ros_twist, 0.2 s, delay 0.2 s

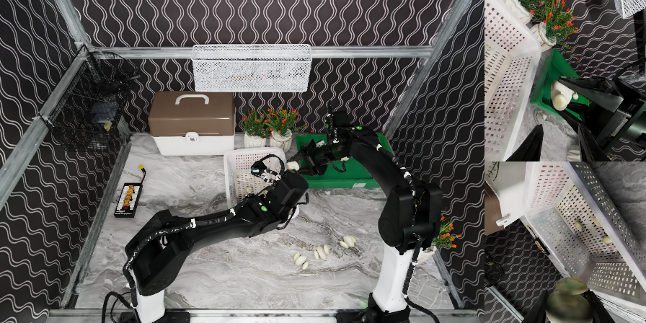R 425 -107 188, 14 73 -67, -55 -51 -66, 39. L 363 -87 212, 87 -32 -38, 16 -54 83, 37. Camera -124 56 884, 63 0 -78, 0 -100 0

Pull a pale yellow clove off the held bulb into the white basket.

right_twist: {linear: {x: 0.000, y: 0.000, z: 0.000}, angular: {x: 0.00, y: 0.00, z: 0.00}}
right_gripper: {position: 0.032}
left_twist: {linear: {x: 0.076, y: -0.020, z: -0.034}, angular: {x: 0.00, y: 0.00, z: 0.00}}
left_gripper: {position: 0.038}
